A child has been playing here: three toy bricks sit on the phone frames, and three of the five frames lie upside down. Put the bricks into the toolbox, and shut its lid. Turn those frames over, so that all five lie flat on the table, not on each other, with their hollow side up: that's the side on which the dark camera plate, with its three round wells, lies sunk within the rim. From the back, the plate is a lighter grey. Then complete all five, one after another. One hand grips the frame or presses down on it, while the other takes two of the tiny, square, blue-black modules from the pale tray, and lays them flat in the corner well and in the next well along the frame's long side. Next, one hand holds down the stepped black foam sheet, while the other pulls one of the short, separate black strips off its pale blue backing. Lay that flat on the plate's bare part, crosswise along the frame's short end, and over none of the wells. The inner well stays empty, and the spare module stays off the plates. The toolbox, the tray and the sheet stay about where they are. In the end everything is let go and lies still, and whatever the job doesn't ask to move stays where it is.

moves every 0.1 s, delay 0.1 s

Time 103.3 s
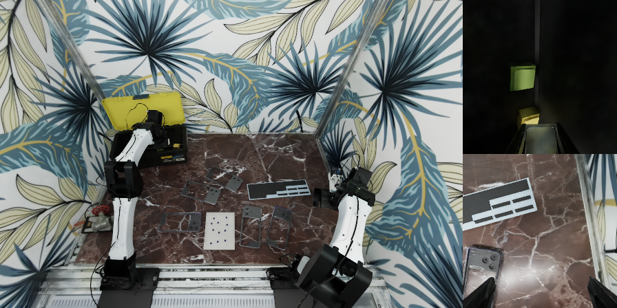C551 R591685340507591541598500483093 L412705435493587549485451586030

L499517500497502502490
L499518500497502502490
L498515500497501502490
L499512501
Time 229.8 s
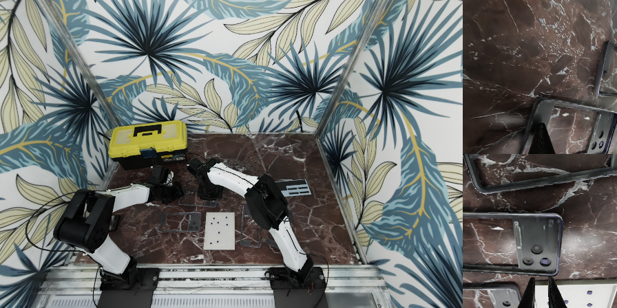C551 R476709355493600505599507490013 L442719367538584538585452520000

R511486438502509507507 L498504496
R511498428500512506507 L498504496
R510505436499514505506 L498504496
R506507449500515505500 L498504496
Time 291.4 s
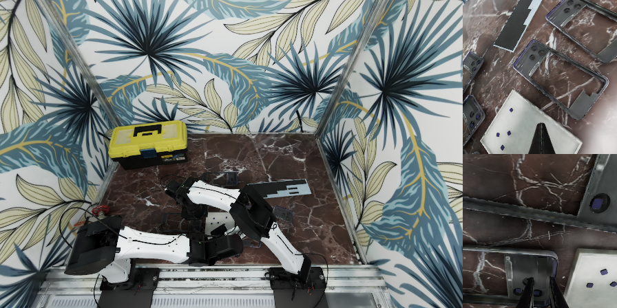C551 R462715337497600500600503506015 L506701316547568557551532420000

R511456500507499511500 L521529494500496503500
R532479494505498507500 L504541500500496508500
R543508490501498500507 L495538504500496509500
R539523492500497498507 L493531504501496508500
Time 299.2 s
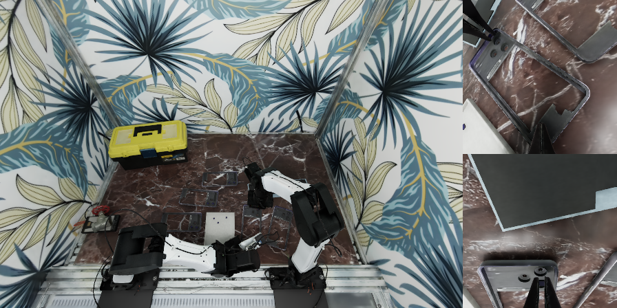C551 R528716346499600499599501488006 L512719313539571559550537422000

R499498500
hold
hold
hold
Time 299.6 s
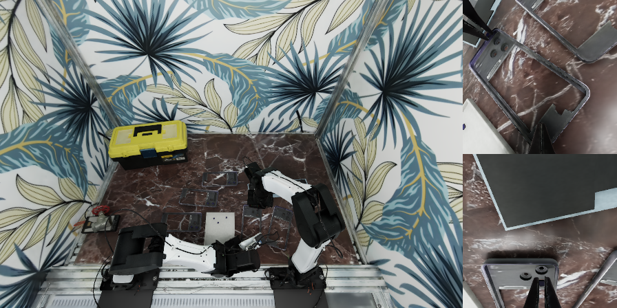C551 R528715347499600500599501488006 L512719313539571559550537422000

L499502499
hold
R501503499500501500500
R501505498500502500500
R501507498
R501509496 L499502500
R502510495
R502510495
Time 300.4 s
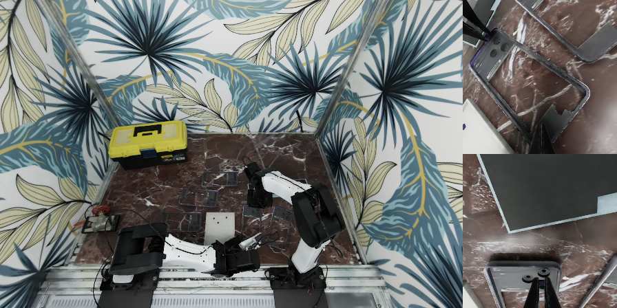C551 R527716347498600501599502488006 L512719313539571559550537422000

R503509495
R503508494 L499502500
R503508493498502499500
R503507494498502499500
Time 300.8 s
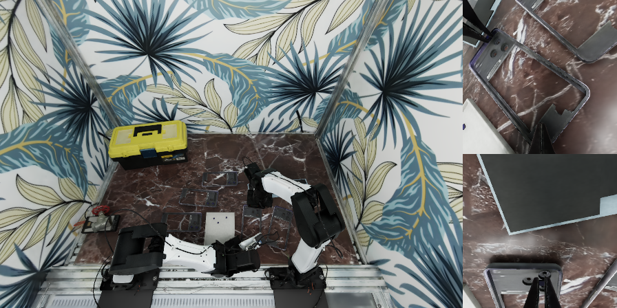C551 R527716348498600502599503488006 L512719313539571559550537422000

R503507494 L499502499
R503505495 L499502499
R502504497 L499502499
R501502499 L499502499
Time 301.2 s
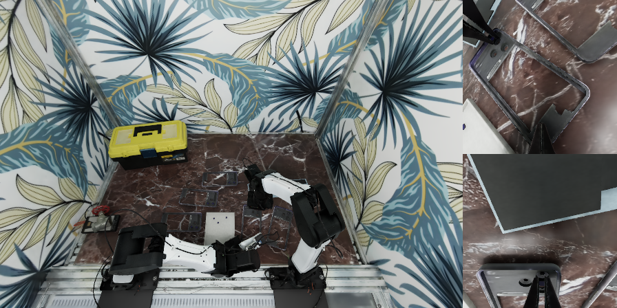C551 R528717346498600501599502487006 L512719313539571559550537422000

hold
hold
R500501500499500499508
R500501500499500499508 L499502500
R500501500499500499505
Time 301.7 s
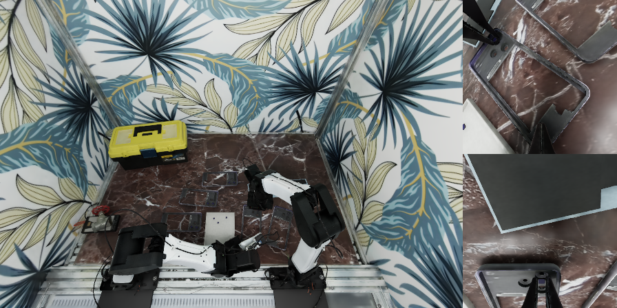C551 R528718346498600501599502486010 L512719313539571559550537422000

hold
hold
hold
R499487504504499502500
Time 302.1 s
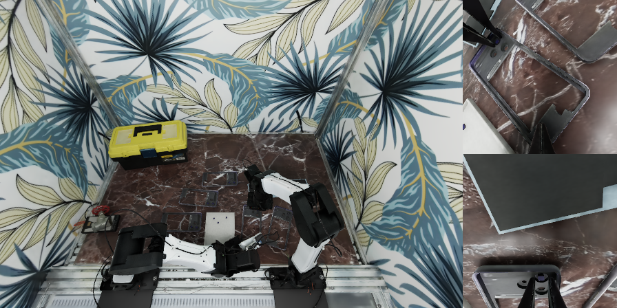C551 R528718346499600500599501486013 L512719313539571559550537422000

R498476507509499504500
R496466508513499506500
R495459510516500507500
R482466502513488505500
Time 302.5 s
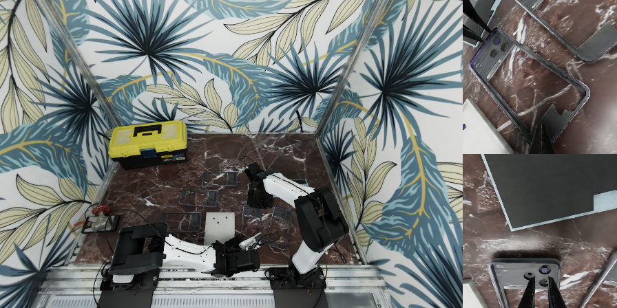C551 R527712348495600507599506487013 L512719313539571559550537422000

R470477495509475502500
R454488487505460498500
R446492484505452497500
R442496483504447495506
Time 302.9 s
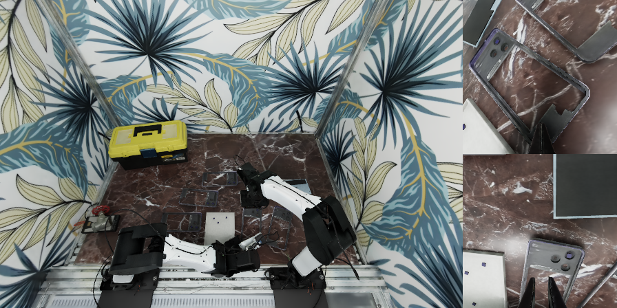C551 R515705345490599513599509513013 L512719313539571559550537422000

R443500482504445494506
R443501482504443494506
R443500483505443495500
R452504485503448495500
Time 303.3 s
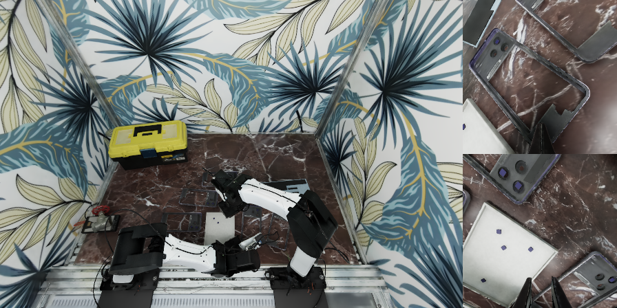C551 R495706338488599509577504564020 L512719313539571559550537422000

R462510487502455494500
R482521491498470492500
R496530493495482490500
R504525496495491492500
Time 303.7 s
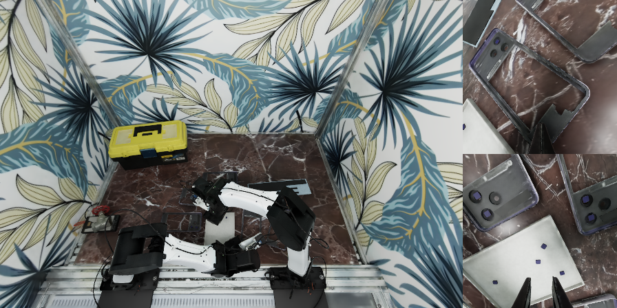C551 R482710334491600504545500589021 L512719313539571559550537422000

R505517498497495494500
R502506500499497498500
R501503501
R501505501499498499500
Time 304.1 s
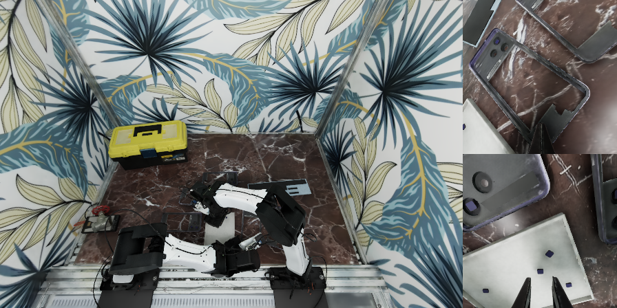C551 R483716333497600500542501591021 L512719313539571559550537422000

R502507501 L499502500
R502508500499498498500
R502507500499498498500
R501505501
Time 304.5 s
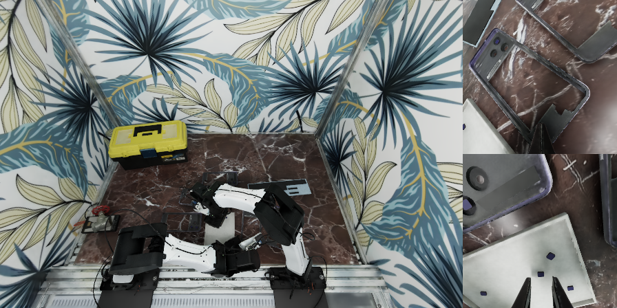C551 R484717332499600499541501591021 L512719313539571559550537422000

R501503501
R500501501
R500500502
hold
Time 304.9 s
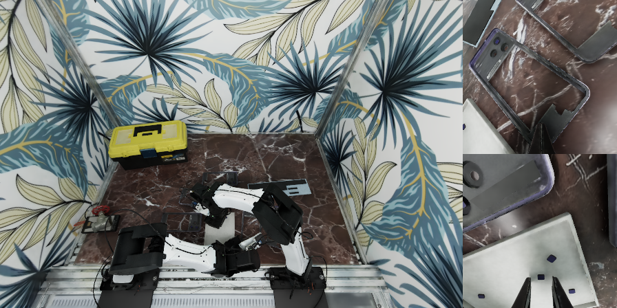C551 R484718332500600498541501591021 L512719313539571559550537422000

hold
hold
hold
hold
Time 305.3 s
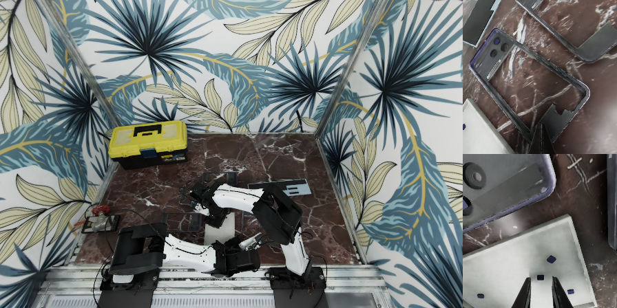C551 R484718332500600499539501592021 L512719313539571559550537422000

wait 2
R501504499499501499500 L499502499
R502508498498501498500
R503511498498501497500
R503511497498501497500 L499502500
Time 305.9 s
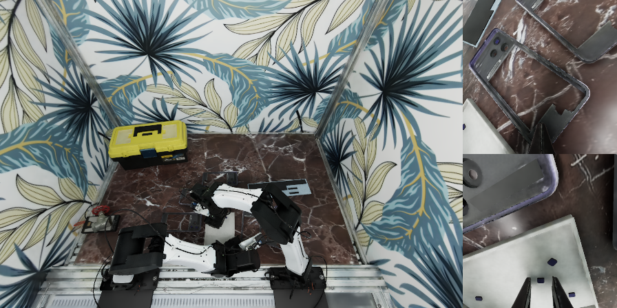C551 R484719332501600498539502592021 L512719313539571559550537422000

R503510497498501498500
R504510497498501498500
R504510498
R503510497
R503510497498501498486
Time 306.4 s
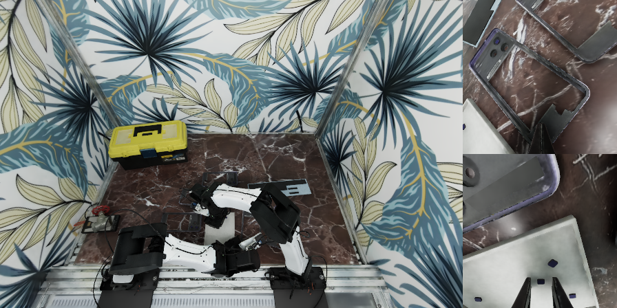C551 R484720332502600497539502592021 L512719313539571559550537422000

R503510497498500498486
R503510497498501498493 L499502499
R504510496
R504510496 L499502499
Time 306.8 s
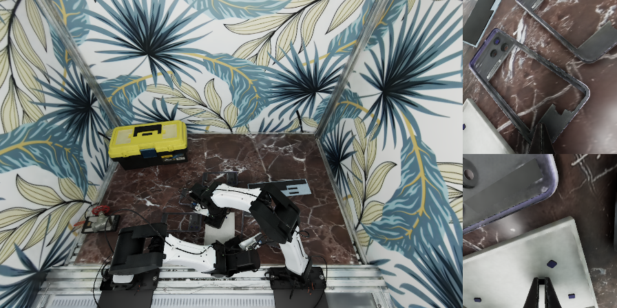C551 R484720333502600498539501592006 L512719313539571559550537422000

R504510496
R501498498501500501500
R498485500503500505500
R496473502505501508500
R494461504507501512500
R495453507509504514500
R499453508509506514500
R519469509506522511500 L499502500
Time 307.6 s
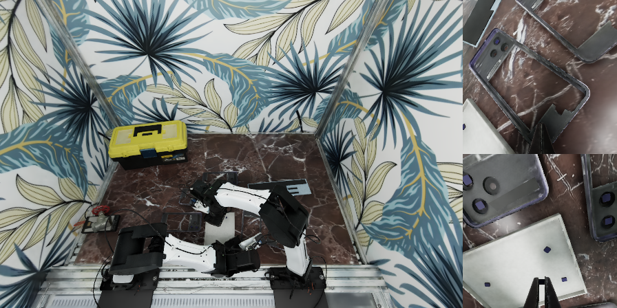C551 R483711334494600503540499592006 L512719313539571559550537422000

R538483512502537508500
R552492514499549507500
R553493516500554508500
R551492516501556509500
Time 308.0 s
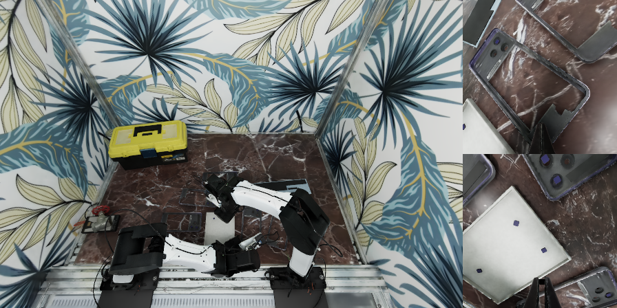C551 R496708336492599506567501574006 L512719313539571559550537422000

R550492516502556509500
R550493516502556509500
R551495516502556509500
R542502511500547506500
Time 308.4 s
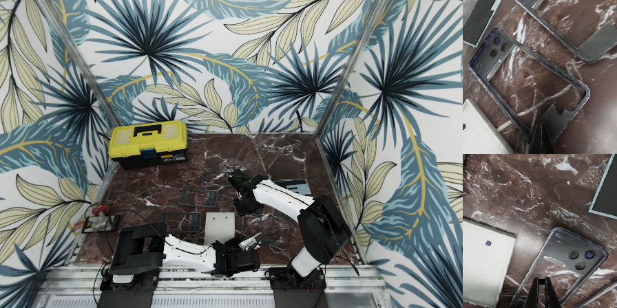C551 R512708340492599509594504534006 L512719313539571559550537422000

R532508507498538504500
R516516501495523501500
R508521497493513499500
R502519496494506498500
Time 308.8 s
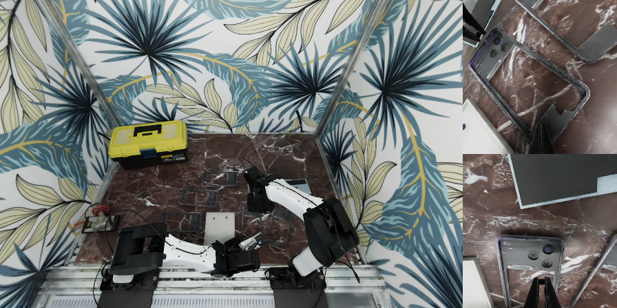C551 R526711342496600508600505492006 L512719313539571559550537422000

R501512497496504499500
R500504499499503501500
R500502499500503501500
R500503499
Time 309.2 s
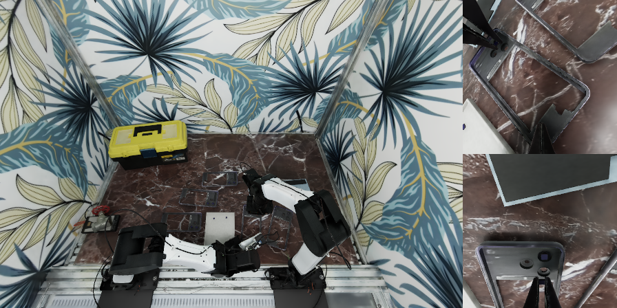C551 R526716341498600502599502489006 L512719313539571559550537422000

R500504498499503501500
R501505498
R501506497498502500500
R501504498
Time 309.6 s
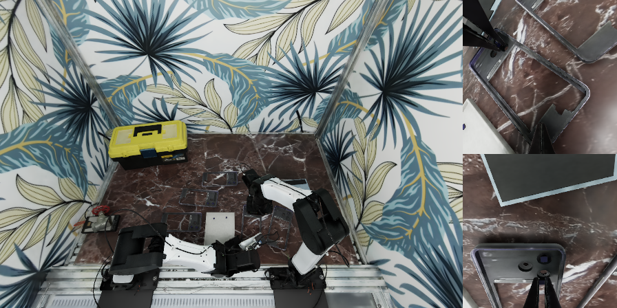C551 R526717341499600500599501489006 L512719313539571559550537422000

R500502499
hold
hold
hold
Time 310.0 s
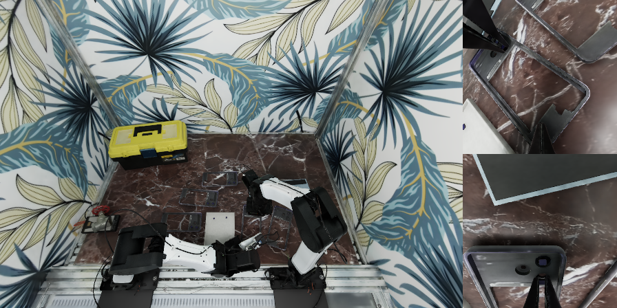C551 R527719340500600499599500489006 L512719313539571559550537422000

hold
hold
R500499500501502501507 L499502499
hold
hold
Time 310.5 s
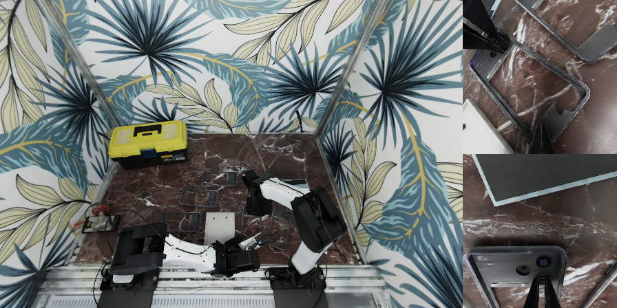C551 R527719340499600499599500487006 L512719313539571559550537422000

R500498500
R500497501
R500497501
hold
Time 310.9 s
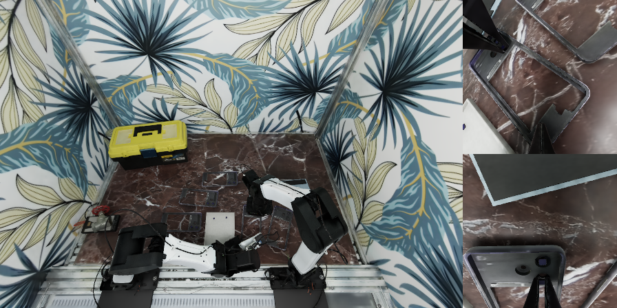C551 R527719340499600499599501486006 L512719313539571559550537422000

hold
hold
hold
R500500499500500500514
R500500499500499500508
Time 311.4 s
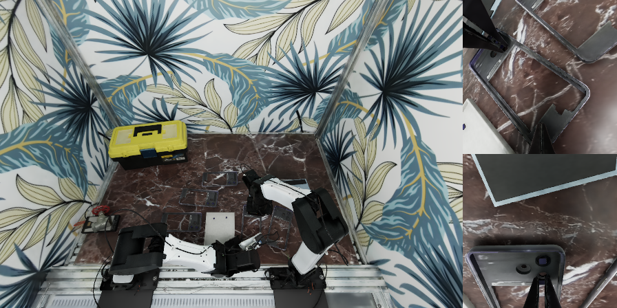C551 R527718340499600499599501486008 L512719313539571559550537422000

hold
hold
hold
hold
